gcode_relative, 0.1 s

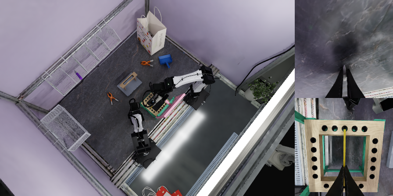R 171 -41 113, 1 35 -94, 100 1 1, 3. L 193 170 13, -1 0 -100, -47 -88 0, 9. Camera -11 290 1498, 18 -20 -96, -74 -67 0

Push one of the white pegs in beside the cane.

T1 G91 G1 X0.0 Y0.1 Z0.6 A0.1 B0.1 C0.0 S20.4
T2 G91 G1 X-1.2 Y1.7 Z1.2 A0.3 B0.3 C-0.2 S0.0
